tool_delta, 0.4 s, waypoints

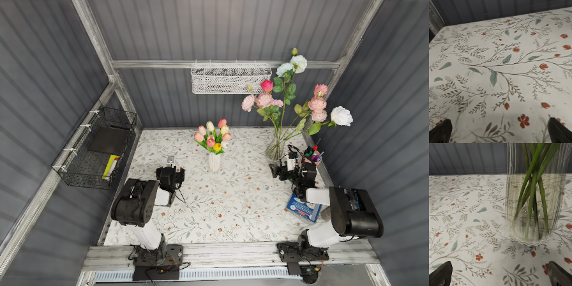R 342 788 503, -33 39 86, 94 17 28, 93. L -235 830 503, -15 44 89, 98 18 8, 93. Camera 887, 0 77 64, 100 0 0

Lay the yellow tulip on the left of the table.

R496454515508505494500 L523531468496512502466
